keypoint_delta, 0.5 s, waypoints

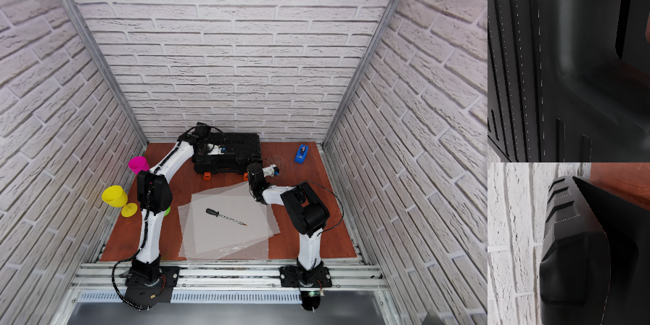R 61 758 614, -3 28 96, 2 96 -28, 77. L -189 748 672, 3 84 54, 2 54 -84, 82. Camera 891, 1 78 63, 100 -1 0

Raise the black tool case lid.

R496512548497500501499508496 L497480512502494518499489504
